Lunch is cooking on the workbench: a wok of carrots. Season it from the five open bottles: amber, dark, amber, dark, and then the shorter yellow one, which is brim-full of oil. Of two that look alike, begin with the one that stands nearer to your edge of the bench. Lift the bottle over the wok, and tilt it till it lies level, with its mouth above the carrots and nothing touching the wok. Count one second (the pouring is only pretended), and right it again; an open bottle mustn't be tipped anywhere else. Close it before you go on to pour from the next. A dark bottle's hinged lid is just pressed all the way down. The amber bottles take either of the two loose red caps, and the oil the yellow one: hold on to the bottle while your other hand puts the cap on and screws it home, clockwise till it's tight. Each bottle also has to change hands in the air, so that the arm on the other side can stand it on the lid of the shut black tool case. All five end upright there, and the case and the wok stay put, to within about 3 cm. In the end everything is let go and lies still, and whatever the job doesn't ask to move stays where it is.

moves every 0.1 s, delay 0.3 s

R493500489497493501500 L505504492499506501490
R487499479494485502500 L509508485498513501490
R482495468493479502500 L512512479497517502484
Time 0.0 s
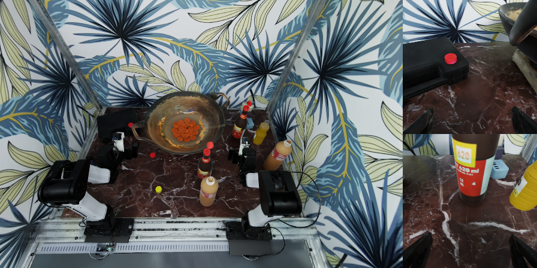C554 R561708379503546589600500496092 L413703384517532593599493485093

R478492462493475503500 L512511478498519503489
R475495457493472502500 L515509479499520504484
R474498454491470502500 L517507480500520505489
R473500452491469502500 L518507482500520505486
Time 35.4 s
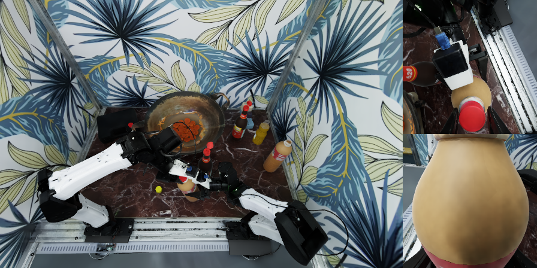C554 R491688318403524501500495600066 L491663316551586490466509406031

R500499502 L501502499500500499473
R500500502 L501503499501508500490
R500499502 L501504499501516501490
L501504498502524501490
L500503496503530502490
R500500496 L500503492504526502490
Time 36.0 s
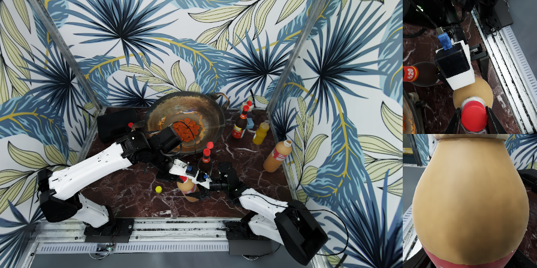C554 R491689318403525501500495600066 L491663316551585489466509407028

R499500493501496501490 L500504489503522501490
R499500491502495501490 L500504487502518499490
R499500492502495501490 L500503487502517499490
R499500492502495501490 L500503487502517499490
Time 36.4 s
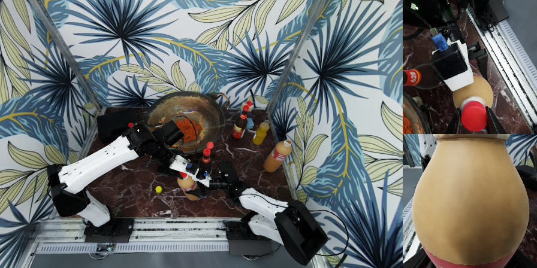C554 R492689320404526506505497600066 L491663319548587485456509411028

R499500492502495501490 L500503487501516499490
R499500492501495501490 L500503488501515499490
R500500493501496501490 L501503490501512500490
R499500494500497501490 L501503492501509500490
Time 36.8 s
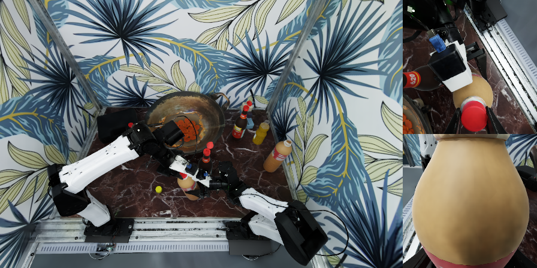C554 R492689320403526506505496600066 L491663319547587484452510413028

R500500495 L501502494500506500490
R500500496 L501503496500503500490
R500500497 L501503496
R500500497 L500503497
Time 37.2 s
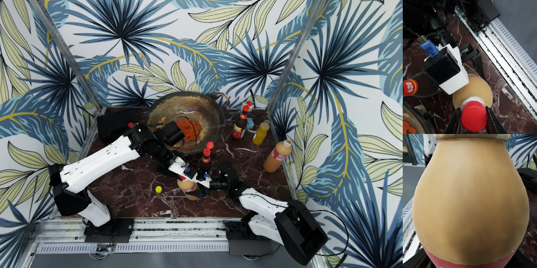C554 R492689319403525504502494600066 L491663317547586481445511417028

R500500498 L500503498
L500503498
L500503498
L500503499500501501514
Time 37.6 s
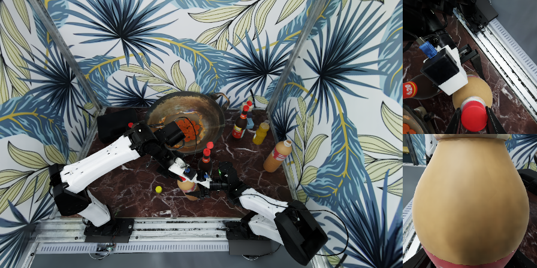C554 R492689319403525503502494600066 L491663317547586480444511418028

L500503499500501501514
L500502499500501501512
R500500508500504499490 L501503509501494501500
R501501516501508498490 L499501515502490502500
R502501517502509498490 L498498515502490501500
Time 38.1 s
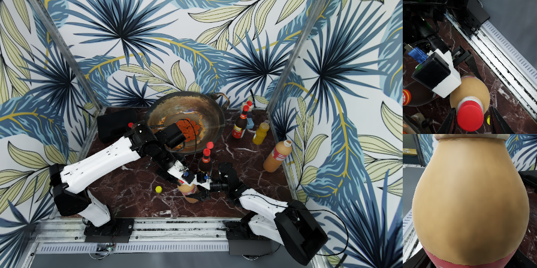C554 R491688315403523496495496600066 L491663313545586475437510423039

R502501516502509498490 L494490517499485496500
R501501515502508498490 L490484518495481491500
R501500513502506498490 L482481516491479487500
R501499510502505499490 L479477510489480483500
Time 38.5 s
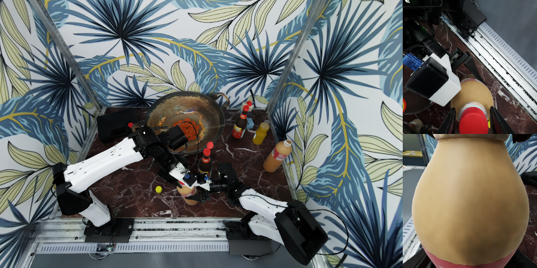C554 R491688314403523495494497600066 L492665313545585473437509423040

R500499507502503499490 L478480507488481482500
R500500503 L478485505487481481500
L478491504487482481506
L478493504488482480506
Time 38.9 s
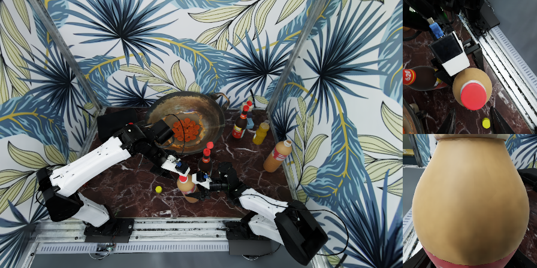C554 R491689317403524500499497600066 L485663319557579478455508411040

R494486502501502504490 L482493504491484481512
R488472504501506508490 L484493504493485481509
R485464506501507510490 L489493503495488483505
R478455508500509514490 L487496504497487483510
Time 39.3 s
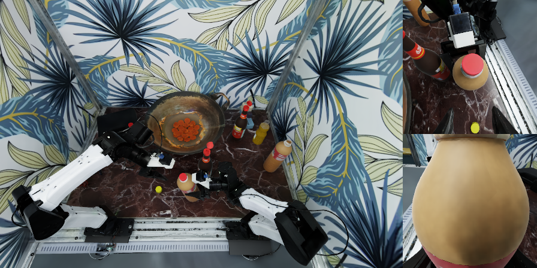C554 R491689318403525502501496600066 L475664321572567483475502403047

R474451513499511516490 L485498505498485481510
R479460511498510514490 L488497505499488485505
R476462515497511511490 L488496505501488483510
R473463518497512510490 L487497506503487482510
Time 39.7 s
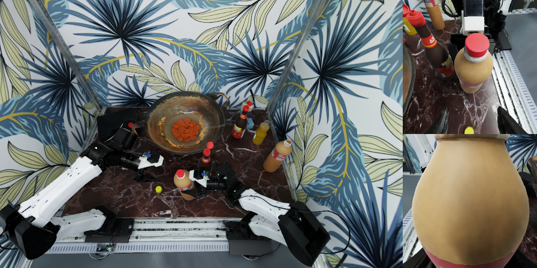C554 R487682320402520508508497600066 L469667322583556491490499400060

R477468514498509508490 L489499504502489486505
R476469515500509508490 L491494503504489486510
R477471515500509507490 L494492505505489486510
R474470513501508507490 L491497504504488486505
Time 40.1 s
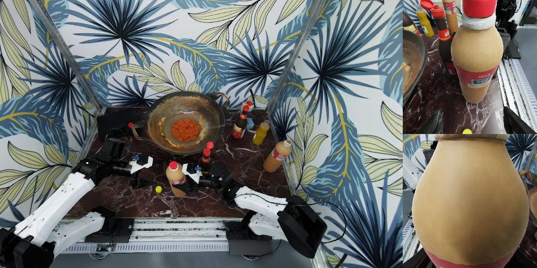C554 R479674323402514516517502599066 L463671322590544504506498400072

R483475509501506506490 L492496505506485485508
R492482505501504505490 L494494506507483483508
R497489502501502504490 L498496504506482481508
R497491500500501504490 L500494506505480480500
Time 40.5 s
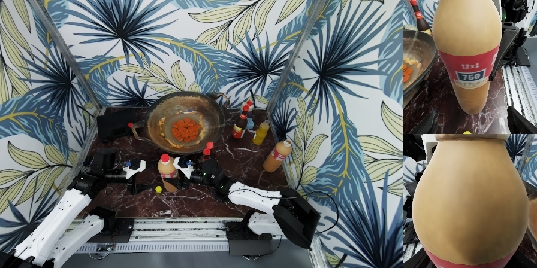C554 R472668327404512523524502597066 L460673322593534516517500402083

R497491499500500504490 L502489508503484484500
R497490498501500504490 L502487510502487486500
R497490498501499504490 L500486511502489488500
R497490498502499504490 L500490507502491489500
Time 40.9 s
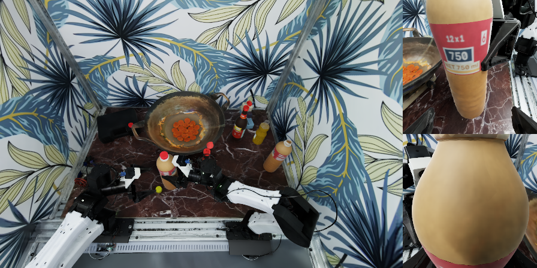C554 R471667328404511527527502596066 L460677320594519530530502405092

R498491500502500503490 L501491503503492490500
R499493499 L502491503503493490500
R500496500 L501492503503493490500
R500498500 L499491506502493492500
